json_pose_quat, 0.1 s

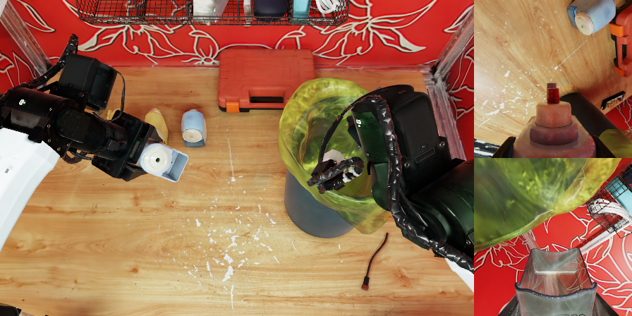R 319 -225 389, 83 -22 -51, 51 67 54, 54. L 328 157 247, 24 -38 -89, 81 -42 40, 54. Camera 12 -24 838, 46 3 -89, 2 -100 -2
{"right": {"position": [0.319, -0.225, 0.389], "rotation": [0.485, 0.393, 0.774, 0.105], "gripper": 0.054}, "left": {"position": [0.328, 0.157, 0.247], "rotation": [0.231, 0.843, 0.485, 0.010], "gripper": 0.054}}

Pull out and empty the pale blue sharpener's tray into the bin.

{"right": {"position": [0.318, -0.222, 0.389], "rotation": [0.484, 0.396, 0.772, 0.114], "gripper": 0.013}, "left": {"gripper": 0.014}}
